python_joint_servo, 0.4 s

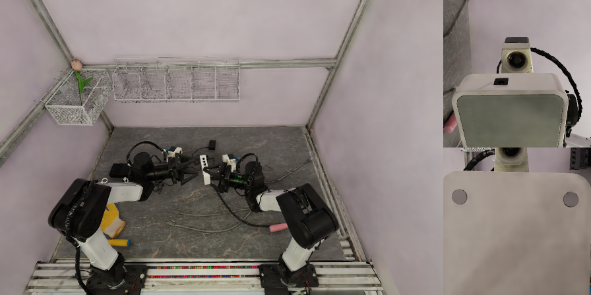R joints 25 97 36 60 -52 91, 307 -15 194, 23 97 -1, -2 0 -100, 69. L joints -18 100 43 57 62 -89, 340 41 198, 18 -98 -1, 1 -1 100, 91. Camera -121 -73 878, 64 0 -77, 0 -100 -1
right.servo_j([0.440, 1.687, 0.625, 1.046, -0.907, 1.584])
right.gripper.move(0.069)
left.servo_j([-0.309, 1.754, 0.744, 0.996, 1.074, -1.559])
left.gripper.move(0.091)

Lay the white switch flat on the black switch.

right.gripper.move(0.028)
left.servo_j([-0.366, 1.808, 0.801, 0.995, 0.990, -1.588])
left.gripper.move(0.092)
